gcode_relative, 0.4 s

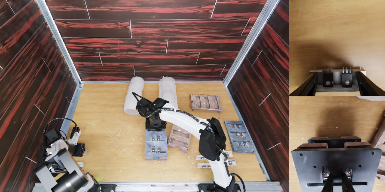R 286 -1 110, 12 -6 -99, -2 -100 6, 12. L 202 435 24, 33 -2 -94, -6 -100 1, 61. Camera -111 57 890, 63 0 -78, 0 -100 -1

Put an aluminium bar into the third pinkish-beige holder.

T1 G91 G1 X-1.3 Y-0.8 Z-0.4 A0.0 B0.0 C0.0 S0.0
T2 G91 G1 X0.0 Y0.0 Z0.0 A0.0 B0.0 C0.0 S62.2
